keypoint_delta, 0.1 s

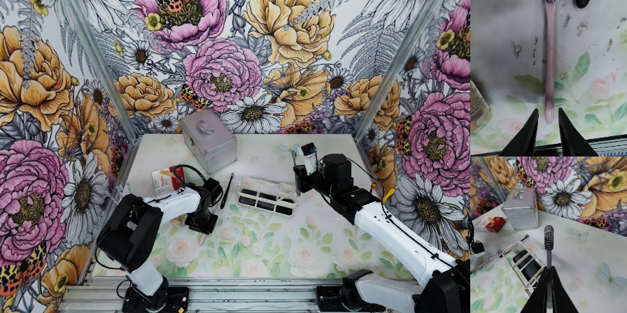R 209 645 491, -39 48 79, 89 0 45, 6. L -119 855 364, -1 100 -2, 95 0 -31, 30. Camera 883, 0 76 65, 100 0 0

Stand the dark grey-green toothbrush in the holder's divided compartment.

R486509502500443526488443519 L501518500506499502498500505
